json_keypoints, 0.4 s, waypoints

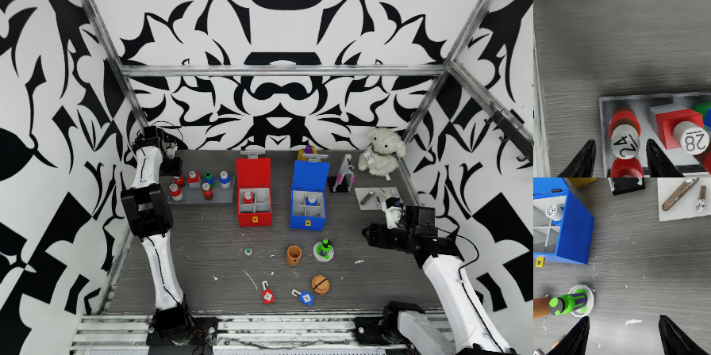R 251 -284 141, 56 23 -79, 3 -97 -26, 62. L 543 430 92, 37 -2 -93, -4 -100 1, 45. Camera -128 72 892, 63 -1 -78, -1 -100 1
{"right": {"points": [183.7, -311.3, 236.6, 250.1, -244.4, 151.9, 252.6, -323.5, 130.9]}, "left": {"points": [498.8, 432.4, 203.9, 541.9, 397.7, 92.6, 544.3, 462.6, 92.3]}}

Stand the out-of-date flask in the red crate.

{"right": {"points": [183.8, -311.2, 236.7, 250.2, -244.4, 151.8, 252.6, -323.6, 130.9]}, "left": {"points": [502.1, 431.0, 189.0, 544.8, 396.2, 77.5, 547.1, 461.5, 77.2]}}
